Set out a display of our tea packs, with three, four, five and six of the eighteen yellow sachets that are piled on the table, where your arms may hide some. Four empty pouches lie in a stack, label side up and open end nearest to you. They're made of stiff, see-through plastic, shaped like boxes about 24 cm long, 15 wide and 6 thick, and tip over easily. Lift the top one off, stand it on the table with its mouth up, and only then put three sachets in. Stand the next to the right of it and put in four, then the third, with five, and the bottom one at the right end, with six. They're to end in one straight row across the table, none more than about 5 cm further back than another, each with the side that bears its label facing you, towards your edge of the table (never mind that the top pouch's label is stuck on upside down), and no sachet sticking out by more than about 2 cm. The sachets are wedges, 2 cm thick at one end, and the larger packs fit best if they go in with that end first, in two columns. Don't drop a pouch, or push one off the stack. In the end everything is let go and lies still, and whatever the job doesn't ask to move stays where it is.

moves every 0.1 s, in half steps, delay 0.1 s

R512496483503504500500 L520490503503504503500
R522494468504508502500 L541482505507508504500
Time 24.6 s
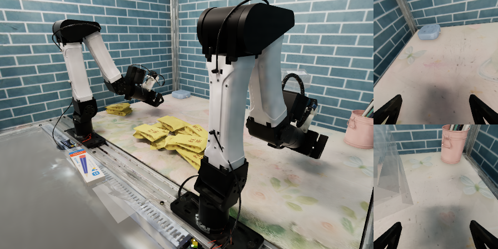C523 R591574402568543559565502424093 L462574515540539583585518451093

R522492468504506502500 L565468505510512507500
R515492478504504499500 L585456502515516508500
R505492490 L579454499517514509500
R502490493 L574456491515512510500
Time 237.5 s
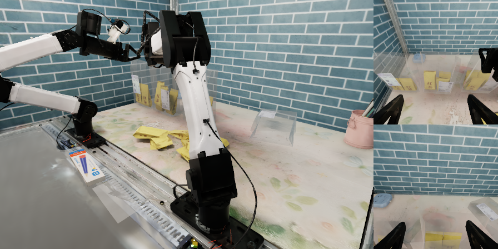C523 R503523484566519573575494434082 L447521485565526571574500433089

R500470453462464486500
R501492452458462485500
R500512453455460485500
R501526455452458485500
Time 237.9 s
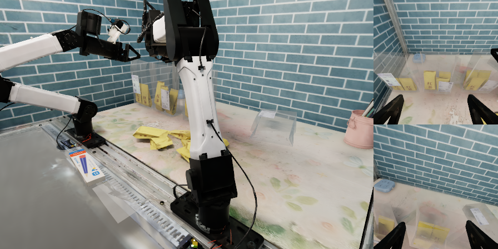C523 R502519478556527578583479448082 L447521485565526571574500433089

R506526451455458485500
R506524448457456486500
R506522442459456486500
R505520441459454486500
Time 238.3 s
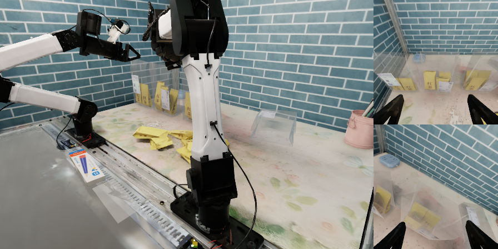C523 R503525471545541579588463470082 L447521485565526571574500433089

R505524438461454488500
R506528437461454488500
R506534434461452488495
R506536431461452488495
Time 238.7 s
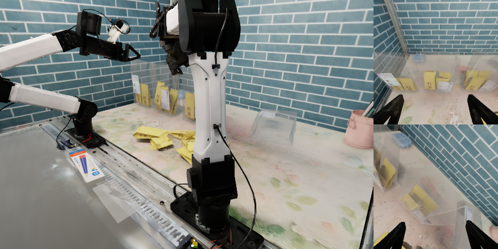C523 R505530463533553578588453494081 L447521485565526571574500433089

R506538428459452489500
R506538425461450490500
R508540424462450492500
R508544418461450493500
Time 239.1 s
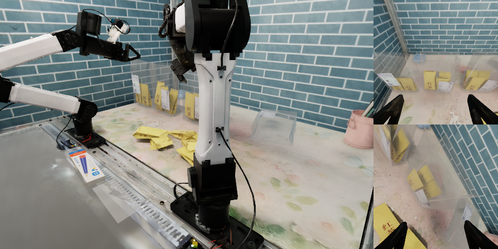C523 R508537452521567571582449524077 L447521485565526571574500433089

R507546417461450493500
R504548414460448496500
R502552412460448496500
R503554410459448497500
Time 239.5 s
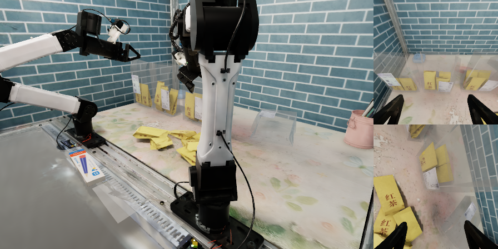C523 R512544442512579560573452549077 L447521485565526571574500433089

R500556409460448499495
R498560408460446499495
R497564409460446499500
R495564411462446498500
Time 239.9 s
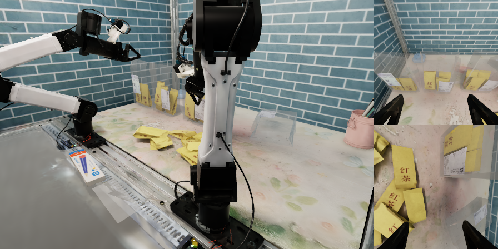C523 R515552433505588548560459569073 L447521485565526571574500433089

R495566414463446499500
R495568414463446499500
R495568416465448500500
R494566423467452500500
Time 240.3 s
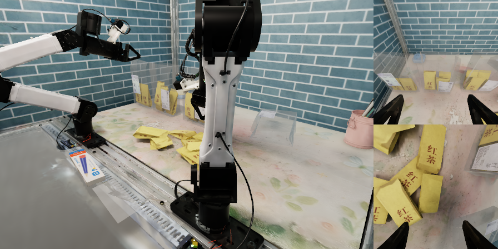C523 R517563421500595531538472588073 L447521485565526571574500433089

R492556433472460502500
R492550442474466505500
R492546447476472506500
R490542452479476506500
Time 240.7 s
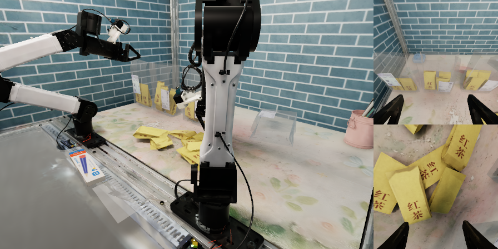C523 R518569416499597522524479595073 L447521485565526571574500433089

R490536454480480508500
R488532459483484508500
R490528463486488508500
R488528464487490510500
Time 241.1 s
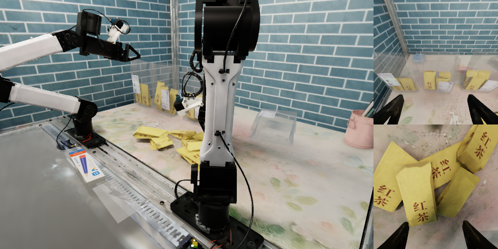C523 R519573413499599516515484598073 L447521485565526571574500433089

R488528467487492510500
R488526470488492508500
R488522470490492510500
R488518473490494510500
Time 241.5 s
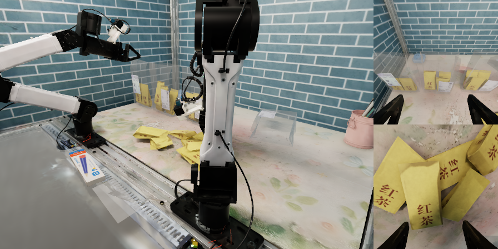C523 R519576412499599514513486598073 L447521485565526571574500433089

R488512476490496510500
R488510476491498511500
R488508476493498510500
R488508476493498510500
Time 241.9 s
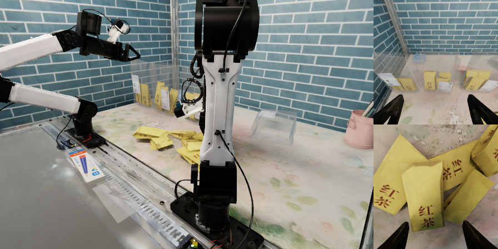C523 R519577411498599513512487598073 L447521485565526571574500433089

R488506478494498508500
R491500484494498505500
R493498487
R497496491
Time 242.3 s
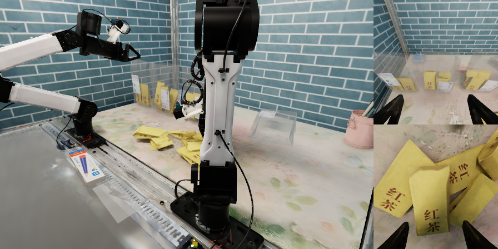C523 R518578409494599510511490599073 L447521485565526571574500433089

R500496494
R501496499
R501496501
R501496501
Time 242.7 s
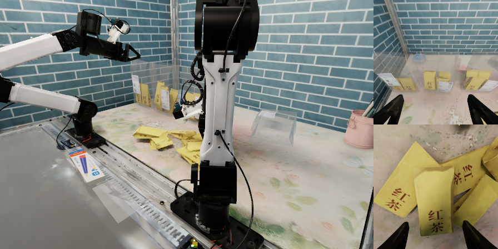C523 R517578408494599509511492599073 L447521485565526571574500433089

hold
hold
hold
hold
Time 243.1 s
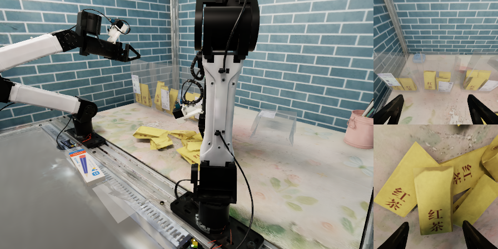C523 R517578408494599509511491599073 L447521485565526571574500433089

hold
R500512503497500500500
R497520503493500501500
R496528504490500501500
R494532505490498501500
R494528508490498501500
R495524510493500501500
R495518513
